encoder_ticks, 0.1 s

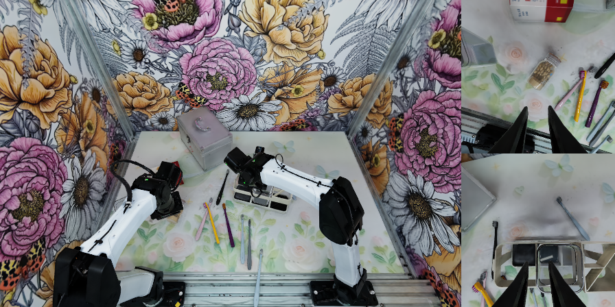R joints 46 117 98 -57 28 59, 364 -41 135, 50 -18 -85, -29 -96 3, 31. L joints -13 72 54 -60 -8 -33, 238 270 128, 24 8 -97, 35 -94 1, 30. Camera -140 55 883, 65 0 -76, 0 -100 0
2577,3374,3164,1395,2368,2714,31,1898,2867,2662,1366,1957,1676,30

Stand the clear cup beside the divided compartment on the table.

2577,3377,3132,1436,2367,2726,32,1898,2867,2662,1366,1957,1676,32
